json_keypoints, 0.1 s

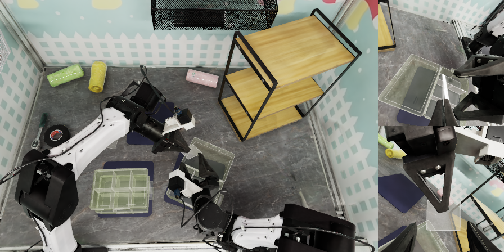R 248 -46 166, 98 22 -2, 18 -75 64, 64. L 288 -26 178, -30 -81 -50, -93 12 35, 1. Camera -5 -3 863, 47 -5 -88, -2 -100 4
{"right": {"points": [130.9, -72.0, 169.1, 240.3, -14.3, 139.5, 255.6, -77.0, 193.4]}, "left": {"points": [323.7, 71.9, 237.4, 278.6, -24.6, 181.2, 297.9, -27.2, 173.9]}}

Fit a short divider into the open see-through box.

{"right": {"points": [109.7, -100.2, 196.4, 215.5, -37.7, 163.4, 235.8, -103.1, 213.2]}, "left": {"points": [326.9, 71.0, 234.7, 283.6, -24.8, 176.0, 302.3, -26.9, 169.2]}}
